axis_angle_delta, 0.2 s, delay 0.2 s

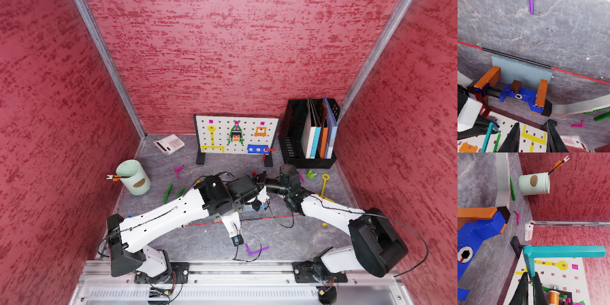R 298 -17 191, 31 92 -24, 14 20 97, 5. L 164 47 223, 29 -13 -95, -27 94 -21, 30. Camera -111 64 879, 63 -2 -77, -1 -100 2

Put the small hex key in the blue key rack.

right position: -3.0 3.7 -1.8; rotation: 0.06 -0.80 0.60 12.7; gripper: 0.0
left position: 0.0 0.0 0.0; rotation: -0.77 -0.34 0.54 0.1; gripper: 2.9
